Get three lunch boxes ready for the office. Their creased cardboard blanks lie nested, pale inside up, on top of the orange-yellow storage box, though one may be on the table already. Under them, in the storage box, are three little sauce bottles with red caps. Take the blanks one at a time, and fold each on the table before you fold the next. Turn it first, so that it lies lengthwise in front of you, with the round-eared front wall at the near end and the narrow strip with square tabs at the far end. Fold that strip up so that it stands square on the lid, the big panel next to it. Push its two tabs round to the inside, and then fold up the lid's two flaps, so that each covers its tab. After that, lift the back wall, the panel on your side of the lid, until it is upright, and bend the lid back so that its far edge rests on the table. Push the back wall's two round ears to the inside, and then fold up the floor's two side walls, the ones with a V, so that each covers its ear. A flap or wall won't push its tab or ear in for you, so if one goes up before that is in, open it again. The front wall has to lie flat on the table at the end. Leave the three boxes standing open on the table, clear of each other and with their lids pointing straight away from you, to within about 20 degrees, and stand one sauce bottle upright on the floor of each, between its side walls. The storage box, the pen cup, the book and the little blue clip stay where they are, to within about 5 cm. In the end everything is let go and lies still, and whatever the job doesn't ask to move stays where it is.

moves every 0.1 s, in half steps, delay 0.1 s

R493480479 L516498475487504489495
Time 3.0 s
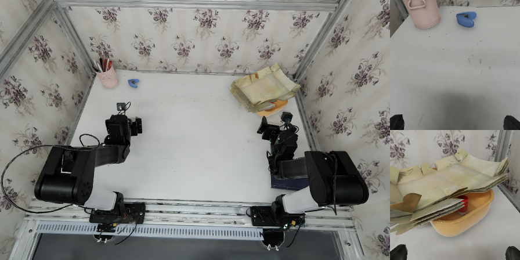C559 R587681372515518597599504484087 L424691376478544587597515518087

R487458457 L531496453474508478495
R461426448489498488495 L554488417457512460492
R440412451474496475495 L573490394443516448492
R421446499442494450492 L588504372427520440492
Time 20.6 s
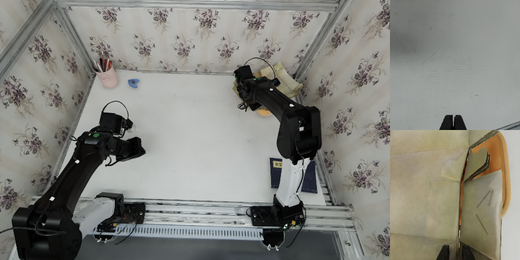C559 R573683397548576544545522414011 L452684331541587527589456509000

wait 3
R501500497500500500495
R501500497500500500495
R501500497500500500495
hold
hold
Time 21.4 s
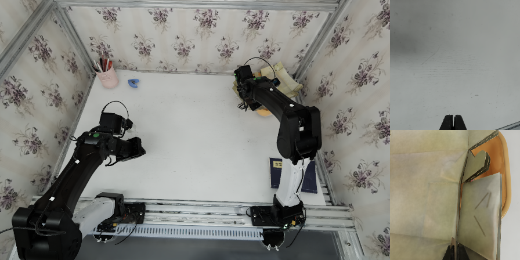C559 R573683398548576544545522414001 L452684331541587527589456509000

hold
R501502497500500500506
R502500499497500506500
R504500500494500513500
R507498501490500522500
R508498502486498529500
R508500502484498532500
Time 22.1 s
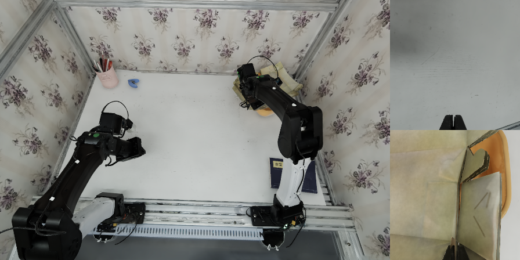C559 R574682398543580542543523413002 L452684331541587527589456509000

R504506502480496534500
R500514500479496535500
R499518498477494536500
R497520495476494539500
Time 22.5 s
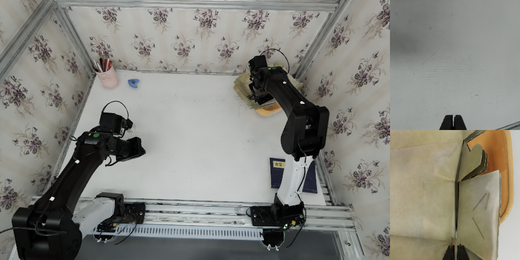C559 R577681399529588537539525411002 L452684331541587527589456509000

R497520495476494539500
R496520493479494532500
R493520492483494526500
R491516492486494520500
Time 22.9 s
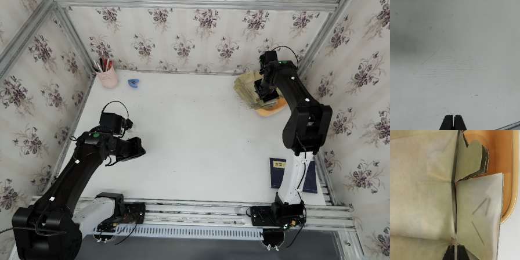C559 R578682400513595529535523409002 L452684331541587527589456509000

R490512494488496516500
R491510496493496511500
R491508496495496507500
R493508495496496505500
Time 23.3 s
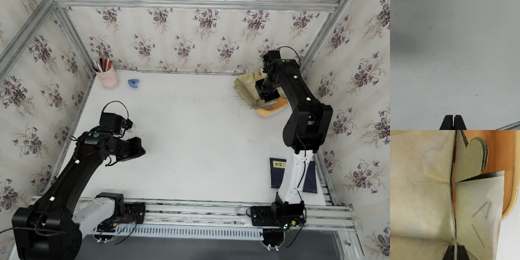C559 R578683399507596526534522409002 L452684331541587527589456509000

R494508497495498503500
R495508496
R496508498
R499504498498500501527
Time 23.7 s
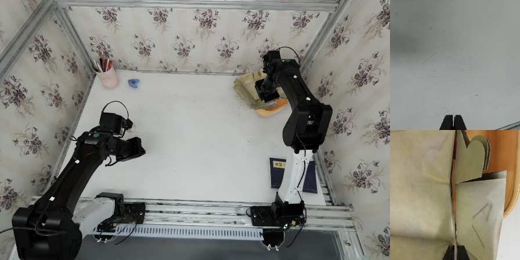C559 R577684399505597525534522409002 L452684331541587527589456509000

R499502498498500501527
R500502500500500500517
hold
R502498503
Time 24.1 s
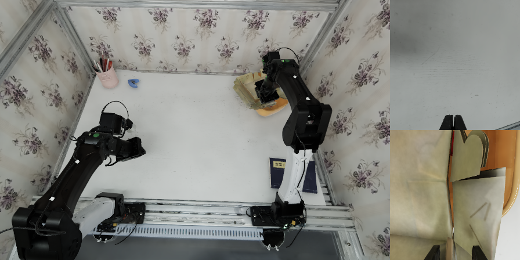C559 R577684398504597523534521408027 L452684331541587527589456509000

R502498503
R502484499
R501470497
R501446490
R500424484
R490420478499478487500
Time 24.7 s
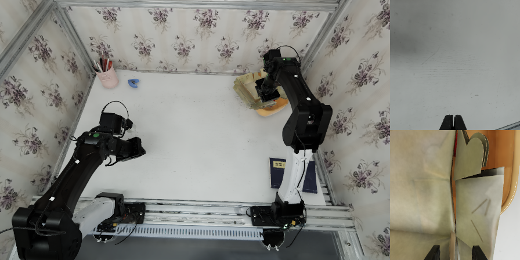C559 R577681399504597524534522409027 L452684331541587527589456509000

R481422474496456472500
R469446478493430456500
R461472483492414445500
R462498490488406438500
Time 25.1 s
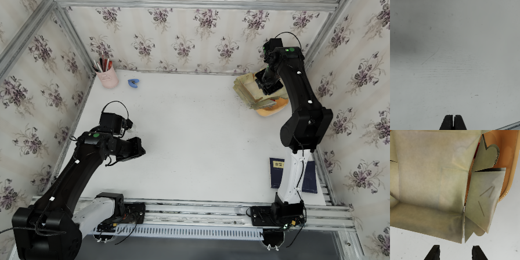C559 R573668398509595529555519419027 L452684331541587527589456509000

R470500496490402434500
R474498503494402432500
R475492509496400433500
R472472516505398435500
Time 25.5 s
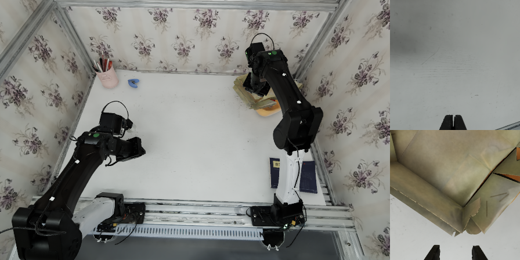C559 R567672397521594528589493455027 L452684331541587527589456509000

R468454521509396439500
R468446525512396440500
R467446530515396441500
R478466538513414451500
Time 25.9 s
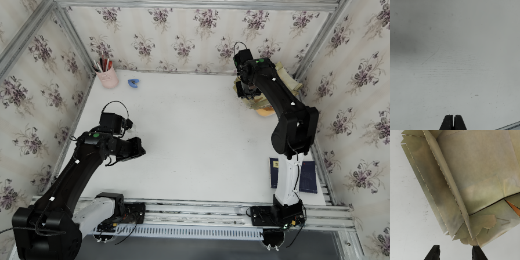C559 R562673398528588538594467507027 L452684331541587527589456509000

R488482544515434462500
R497490548517460477500
R504494544515478487500
R507486537516490496500
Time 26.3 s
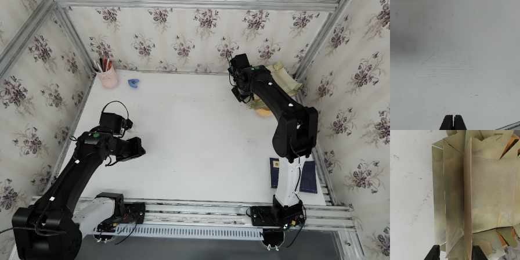C559 R559675402528584547580453537027 L452684331541587527589456509000

R506492531513496499500
R508496523511498499500
R506500515507500501500
R503502510
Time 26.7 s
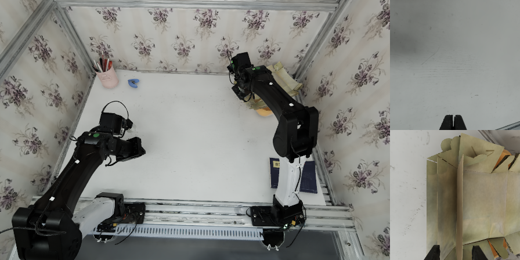C559 R560674406527581552578450538027 L452684331541587527589456509000

R502502508
R501502506
R503502505
R503500505
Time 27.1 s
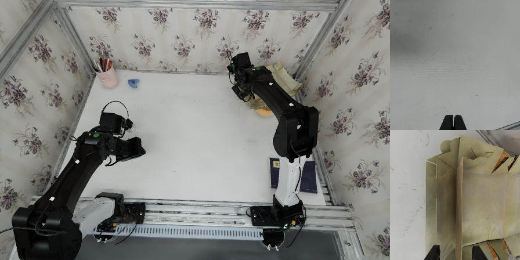C559 R560674407527581552578450538027 L452684331541587527589456509000

R502498503
R501496502
R500496500
R500496500
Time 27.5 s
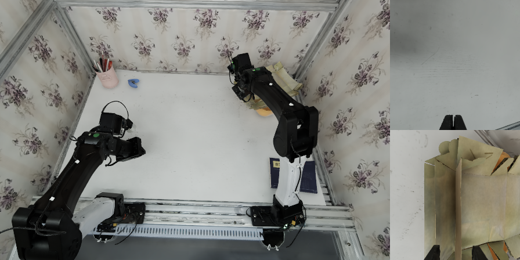C559 R560675407527580553578449537027 L452684331541587527589456509000

R500494500
R500494500
R500494500
R500494500
R500494500
R500494500
R500494500
R500496500
R500496500
R500496500
R500496500
R500496500
R500496500
R500496500
R503500505501500497505
R505506513502502496505
